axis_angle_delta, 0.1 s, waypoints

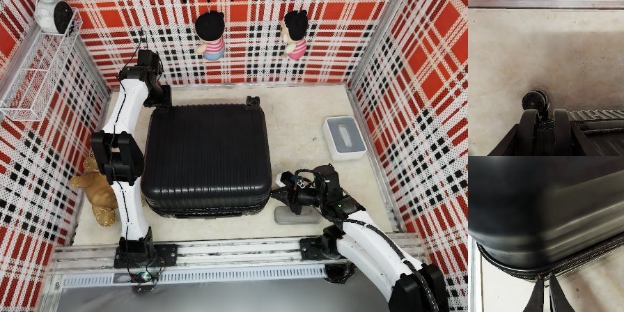R 162 -126 107, 31 83 -47, 93 -37 -6, 8. L 510 260 183, 42 -2 -91, -1 -100 2, 44. Camera -166 17 930, 50 -1 -86, -4 -100 -1

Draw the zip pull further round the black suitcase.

right position: -0.3 -0.5 -1.0; rotation: -0.24 0.09 -0.97 11.4; gripper: 0.0
left position: 0.2 -0.2 0.0; rotation: 0.54 -0.52 -0.67 0.6; gripper: 0.0
